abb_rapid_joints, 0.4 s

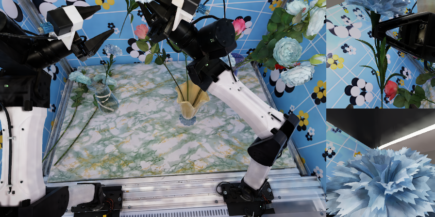R joints 41 105 116 35 -27 -3, 311 61 640, 18 74 65, 79 -50 35, 4. L joints -3 78 107 -13 57 28, 303 149 589, 48 -86 14, -60 -45 -66, 51. Camera -88 29 827, 53 -1 -85, -5 -100 -2
T_ROB_R: MoveAbsJ [41.3,105.4,116.3,35.4,-26.6,-2.5], vmax, fine, tool0;
T_ROB_R: g_MoveTo 3.7;
T_ROB_L: MoveAbsJ [-2.6,77.9,106.8,-12.9,57.4,28.4], vmax, fine, tool0;
T_ROB_L: g_MoveTo 51.5;

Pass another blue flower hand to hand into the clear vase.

T_ROB_R: MoveAbsJ [41.5,106.4,117.1,37.2,-27.2,-0.6], vmax, fine, tool0;
T_ROB_R: g_MoveTo 0.0;
T_ROB_L: MoveAbsJ [-14.1,86.4,117.7,-21.5,44.6,33.3], vmax, fine, tool0;
T_ROB_L: g_MoveTo 52.3;
